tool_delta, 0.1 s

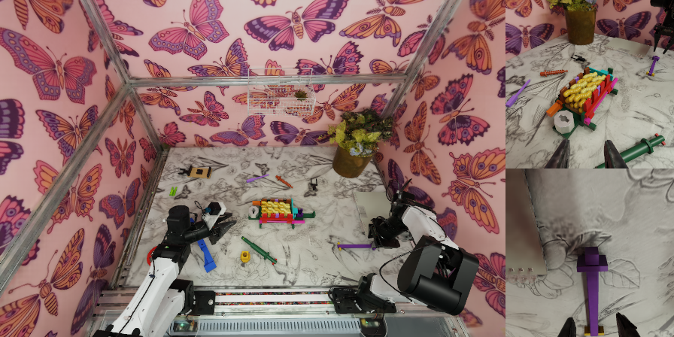R 440 820 308, -10 100 0, -1 0 -100, 31. L -88 703 345, 83 28 48, 50 -1 -86, 32. Camera 885, -1 78 63, 100 2 0

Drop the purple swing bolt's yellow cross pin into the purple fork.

R500498505501500500501 L500500500500500500499
